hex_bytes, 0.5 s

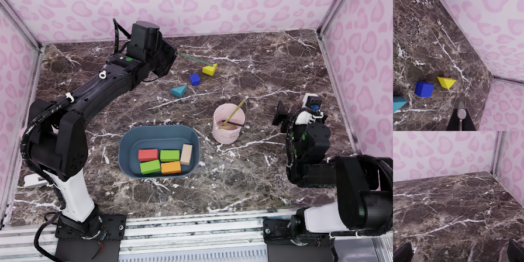R 312 741 407, 7 21 97, 100 5 -8, 94. L -71 678 561, 43 60 67, 48 -78 40, 5. Camera 851, 0 92 40, 100 0 0

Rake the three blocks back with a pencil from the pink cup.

80080080080080080000D6B09D66048146CBC13FFF
